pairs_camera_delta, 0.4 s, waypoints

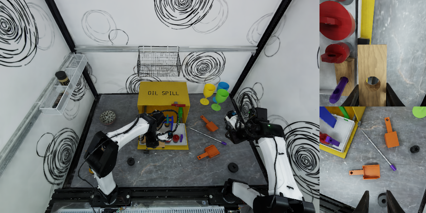R 364 147 755, -18 23 96, 93 -27 25, 28. L -35 219 851, 10 63 77, 10 76 -64, 36. Camera 901, 1 -64 -77

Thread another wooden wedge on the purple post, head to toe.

R: position x=+0 y=+0 z=+0 grip=+1 | L: position x=-29 y=-44 z=+4 rotation rx=+0.6 ry=+6.7 rz=+1.9 grip=-12
